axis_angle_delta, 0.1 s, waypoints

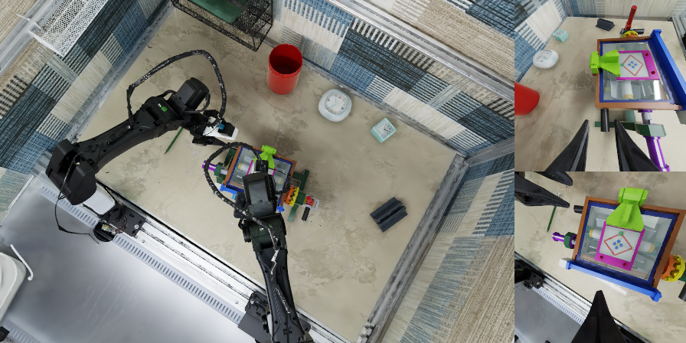R 250 -54 212, 23 35 -91, 45 -87 -22, 0. L 363 94 165, 18 -74 -65, -98 -21 -4, 33. Camera 163 -126 1189, 16 9 -98, 53 -85 0

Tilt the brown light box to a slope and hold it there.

right position: -1.1 -0.4 -1.7; rotation: -0.37 -0.54 -0.76 13.2
left position: -0.7 1.1 -2.9; rotation: 0.82 0.57 0.00 4.7; gripper: 3.2
